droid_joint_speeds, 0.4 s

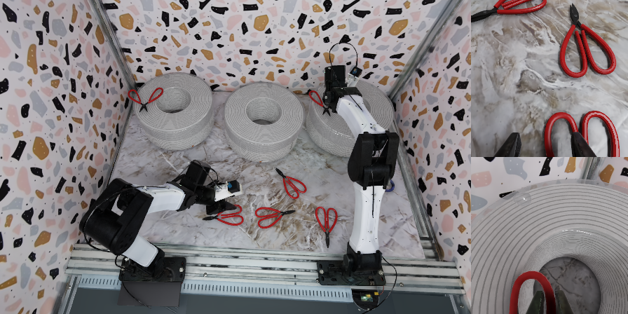R joints 5 134 118 -34 34 32, 597 -351 156, 58 -52 -63, -65 -76 3, 9. L joints -29 89 29 5 38 42, 221 65 44, 11 -76 -64, -99 -13 -1, 42. Camera -147 48 931, 52 1 -85, 2 -100 0

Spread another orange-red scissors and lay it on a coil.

[0.00, 0.01, 0.02, -0.01, 0.01, 0.01, 0.77, -0.01, 0.08, 0.01, 0.05, 0.01, 0.01, 0.77]
